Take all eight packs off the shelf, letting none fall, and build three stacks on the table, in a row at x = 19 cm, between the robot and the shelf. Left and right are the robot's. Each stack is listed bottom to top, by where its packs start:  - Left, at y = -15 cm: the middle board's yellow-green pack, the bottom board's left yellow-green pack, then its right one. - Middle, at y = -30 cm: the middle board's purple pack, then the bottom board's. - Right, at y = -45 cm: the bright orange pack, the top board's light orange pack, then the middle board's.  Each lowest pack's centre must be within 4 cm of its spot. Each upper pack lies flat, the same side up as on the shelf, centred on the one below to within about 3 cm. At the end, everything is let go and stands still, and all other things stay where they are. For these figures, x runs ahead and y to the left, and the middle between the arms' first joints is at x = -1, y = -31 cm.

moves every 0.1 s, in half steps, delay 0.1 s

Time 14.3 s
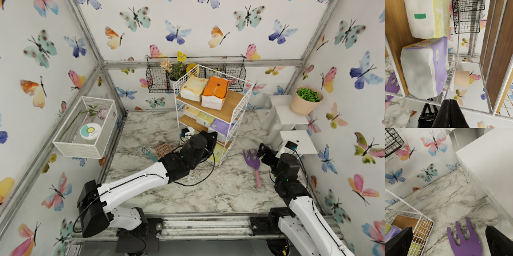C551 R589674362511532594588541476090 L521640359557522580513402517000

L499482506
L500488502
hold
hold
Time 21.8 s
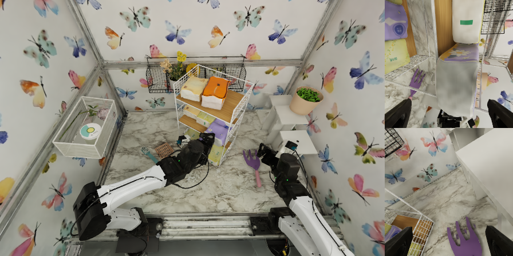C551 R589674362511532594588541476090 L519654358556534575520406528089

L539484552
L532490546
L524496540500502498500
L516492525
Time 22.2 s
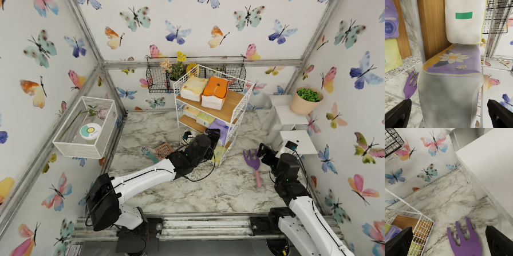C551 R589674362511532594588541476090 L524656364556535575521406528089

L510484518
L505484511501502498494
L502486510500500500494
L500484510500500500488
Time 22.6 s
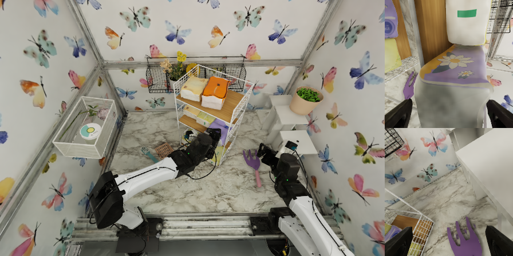C551 R589674362511532594588541476090 L525656365556535575521406529084

L500482508500500500488
L500482508500500500488
L500484508500500500488
L500474508503500497488
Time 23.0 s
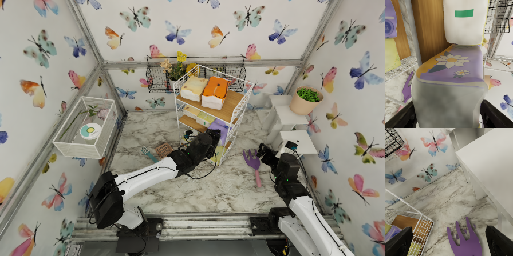C551 R589674362511532594588541476090 L525656365556536575521407529067

L502464510505500495488
L503448512510500491488
L503432512514500488488
L503428512514500488488
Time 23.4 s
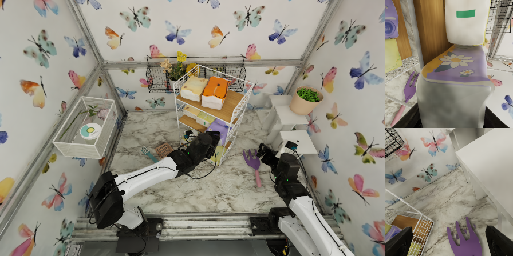C551 R589674362511532594588541476090 L524656365556536575522407529054

L503424512514500488488
L503426512513500487494
L503428512513500487494
L503432512513500485494
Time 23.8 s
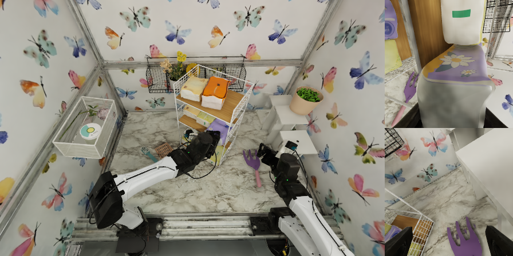C551 R589674362511532594588541476090 L524655365555536575523407528053

L503432512513500485504
L503430512513500485500
L503432512513500485500
L502436510511500487500
L500450508509500487500
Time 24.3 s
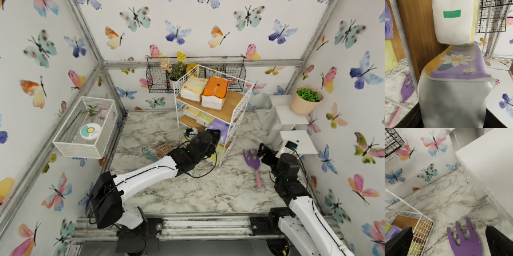C551 R589674362511532594588541476090 L525651366556533576521406526052

L501466504506500490500
L500480500505500495500
L500488498
L500492498
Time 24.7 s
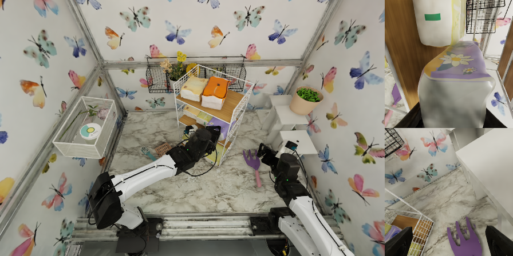C551 R589674362511532594588541476090 L525648367557529577518404524052

L500496500
L502498500
hold
hold
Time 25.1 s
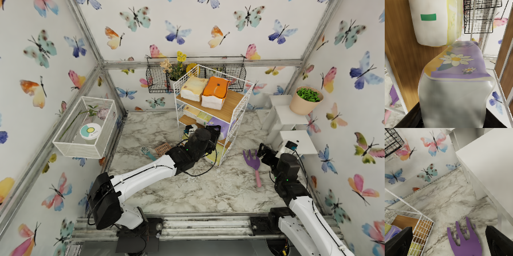C551 R589674362511532594588541476090 L525647367557528577517404523052

L492522485495500505500
L483542471490500511500
L456544447488498511500
L433554428487496513500
L413554402487494513500
L399546388489494513500
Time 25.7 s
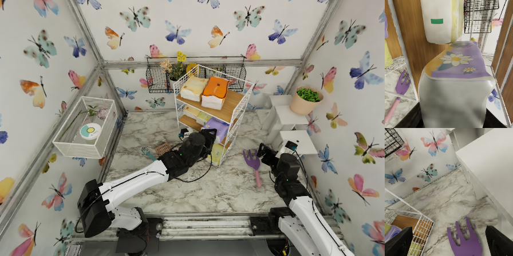C551 R589674362511532594588541476090 L518646359558529576517404523051

L406550391493494512500
L419558400494496510500
L453586425496500507500
L480610443495504505504
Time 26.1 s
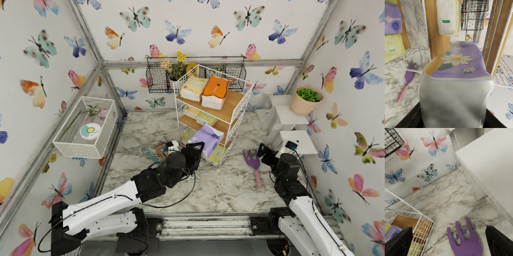C551 R589674362511532594588541476090 L504644338561523575513403520051

L507646459493506506500
L521662466493510504500
L523666468494510501500
L523660468493510498500
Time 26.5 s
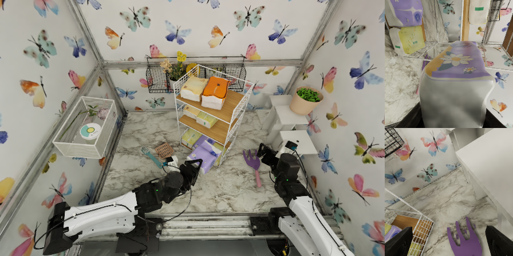C551 R589674362511532594588541476090 L505668332565528571519404521051

L522644470495510497500
L518630473497508495500
L514600480498506490500
L513578485499504488500
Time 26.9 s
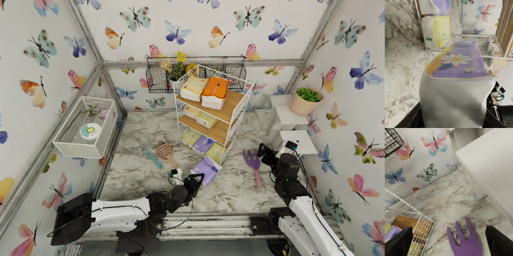C551 R589674362511532594588541476090 L507689328567532567523405523051

L510562491501502487500
L509562494499502488500
L494570493498500499500
L483576490494500508500
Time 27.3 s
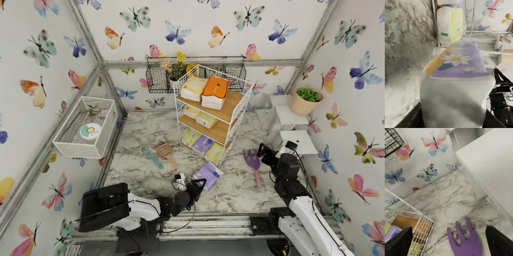C551 R589674362511532594588541476090 L510700327569531566522405522051

L481552490496500507500
L481536490495500505500
L479528491495500505500
L479532491496500507500
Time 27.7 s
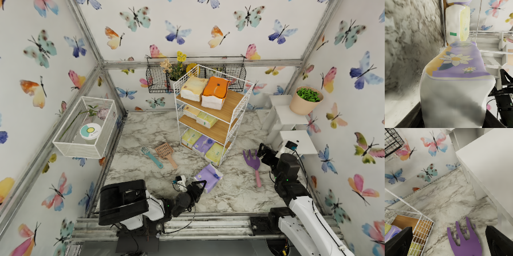C551 R589674362511532594588541476090 L511704327569530566521405522051

L477538489494500510500
L475540490493500512500
L477538491493500512500
L488526493496500509500
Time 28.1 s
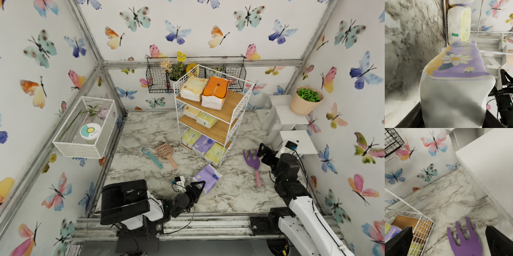C551 R589674362511532594588541476090 L509706326569532565522405523051

L493518496498500507500
L495514497
L496508499
L498504499
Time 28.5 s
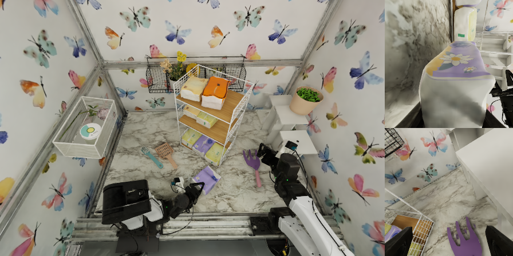C551 R589674362511532594588541476090 L508708326568534565524406524050

L498504500
hold
hold
hold
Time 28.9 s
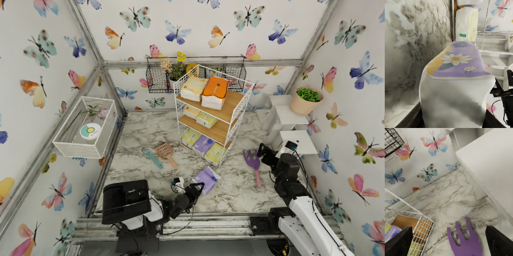C551 R589674362511532594588541476090 L508708326568535565525406524050

hold
L499514502497498505500
L499528502492498510500
L495534503484498520516
L493528506479498526516
L497510503477498526525
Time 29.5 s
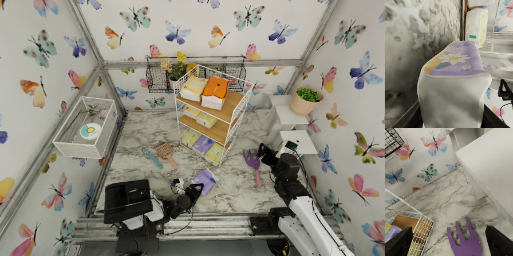C551 R589674362511532594588541476090 L507712326565541564530409528061

L490508500474498529516
L482516494469498534513
L475522492466498537505
L468518479470500536506
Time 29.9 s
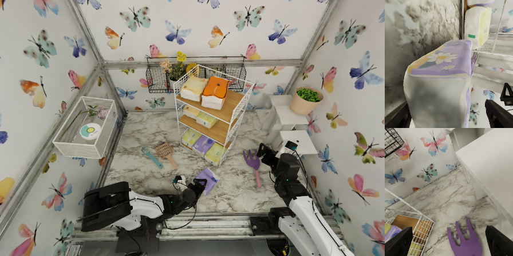C551 R589674362511532594588541476090 L509708327561553560537415537085

L462512468473500531500
L441510461482498527500
L426512458492496525500
L438478465498498519494
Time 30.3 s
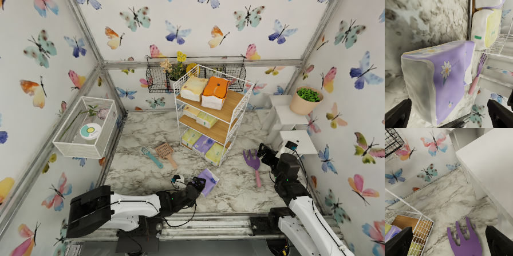C551 R589674362511532594588541476090 L505704323558560556542420543089

L452446479501498514494
L468420493506500509489
L485400497509502502492
L494420520510504498488
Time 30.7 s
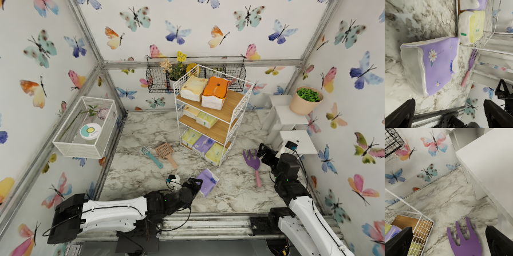C551 R589674362511532594588541476090 L503692321560556557538417540078

L500446541509504496489
L492492578508500500488
L490516605508498498488
L491516634511496495488
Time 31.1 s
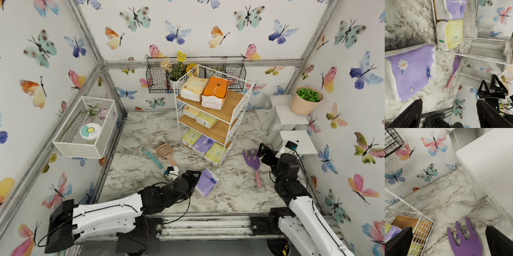C551 R589674362511532594588541476090 L501684333560548564531413537058

L494510647514494490488
L501504650516494488488
L509500648516494488488
L522500624516498488488
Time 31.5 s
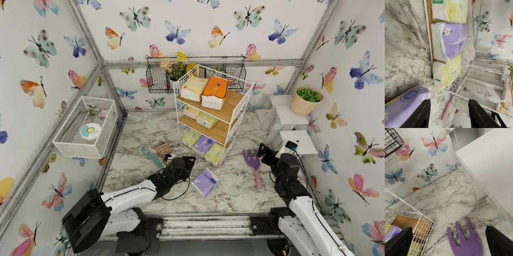C551 R589674362511532594588541476090 L497692355552549570528413540042

L529502604516500488488
L528504567511504493488
L523504546505504497488
L517492527505504497488
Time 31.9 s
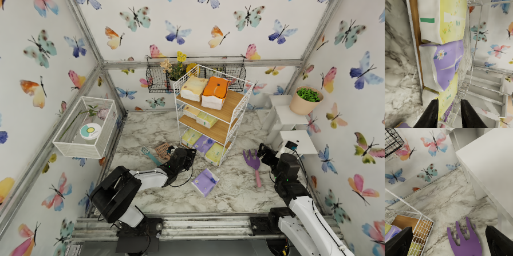C551 R589674362511532594588541476090 L500697371551544574524410537021

L510488516503504497489
L504494509500504500491
L501498506499502502493
L501500506499502502495
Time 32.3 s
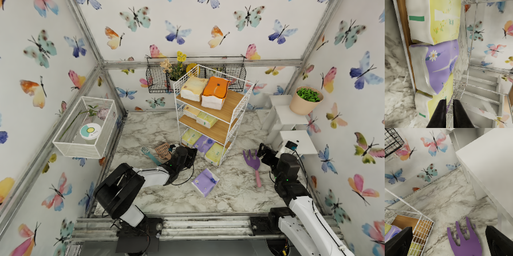C551 R589674362511532594588541476090 L501695372552542574523409535005

L499502506
L499504504
L498508500
L499510496
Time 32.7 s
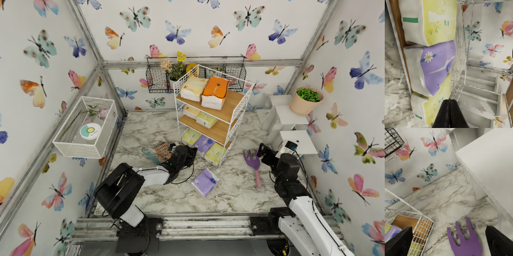C551 R589674362511532594588541476090 L501694373552541575523409534000

L499510496
L500506498
hold
hold
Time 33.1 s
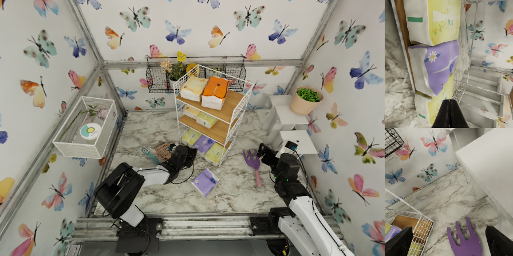C551 R589674362511532594588541476090 L501696373552543574524410536000

hold
hold
L507498511503500497500
L514498523505502497500
L528504547507502494500
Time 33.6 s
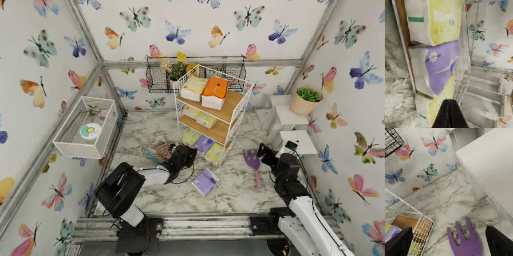C551 R589674362511532594588541476090 L502697373552544573525410536000

L539504569511500493500
L549504583510500491500
L553504584511500493500
L540512564505500497500
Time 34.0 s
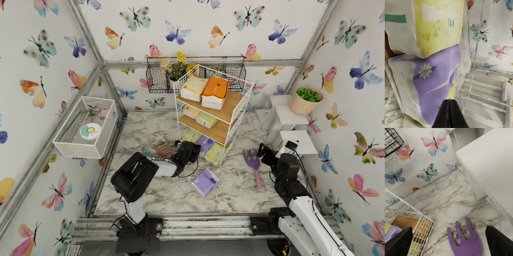C551 R589674362511532594588541476090 L509701385552543574524410535000

L527524545499500502500
L499556504486500510500
L478586476476500518500
L463612455465500525500
